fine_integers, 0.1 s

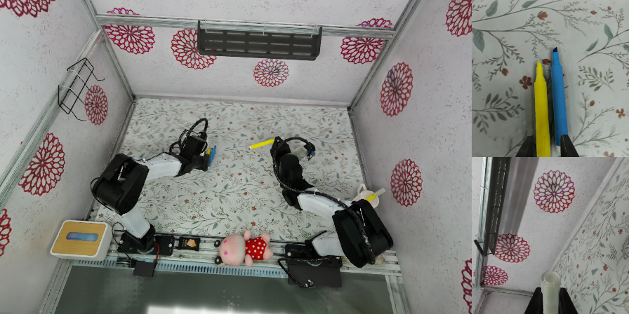R 365 -160 214, 98 13 -12, -6 -37 -93, 14. L 362 138 56, 59 -18 -79, -25 -97 4, 23. Camera -193 -28 983, 53 3 -85, 6 -100 1
36461,-16014,21379,-16195,9626,-13066,1411,36172,13819,5571,28454,-3412,9647,2341

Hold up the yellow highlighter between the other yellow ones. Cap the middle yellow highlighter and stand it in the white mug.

33455,-23518,21069,-19242,10516,-16366,0,36757,14925,4421,28904,-2936,10172,2321
